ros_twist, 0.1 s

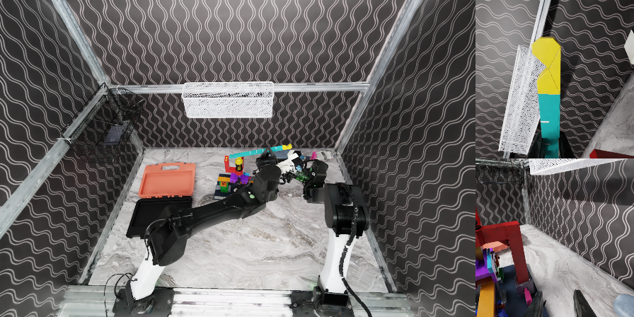R 507 -191 166, 56 83 1, 83 -56 0, 28. L 435 -133 316, 100 -9 0, -3 -32 -95, 13. Camera -82 -44 870, 66 4 -75, 3 -100 -3

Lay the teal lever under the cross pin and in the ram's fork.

right_twist: {linear: {x: 0.000, y: 0.000, z: 0.000}, angular: {x: 0.00, y: 0.00, z: 0.00}}
right_gripper: {position: 0.028}
left_twist: {linear: {x: 0.000, y: 0.001, z: -0.011}, angular: {x: 0.00, y: 0.00, z: 0.00}}
left_gripper: {position: 0.000}
